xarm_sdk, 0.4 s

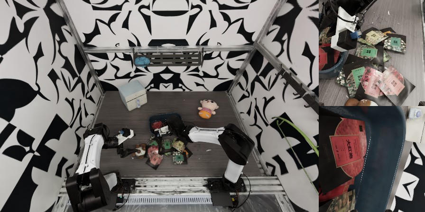R 359 23 92, 69 38 -61, 53 31 79, 22. L 182 204 186, 20 -86 -46, -97 -23 1, 86. Camera -124 71 883, 63 -1 -78, -1 -100 0
right.set_servo_cartesian([359.2, 22.6, 92.0, 127.8, 0.9, 119.4])
right.set_gripper_position(218)
left.set_servo_cartesian([181.9, 203.6, 186.0, 179.0, -62.6, -75.7])
left.set_gripper_position(836)

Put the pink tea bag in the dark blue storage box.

right.set_servo_cartesian([335.3, 10.3, 131.0, 127.1, 0.4, 119.5])
right.set_gripper_position(232)
left.set_servo_cartesian([182.0, 203.7, 186.0, 179.1, -62.6, -75.8])
left.set_gripper_position(850)
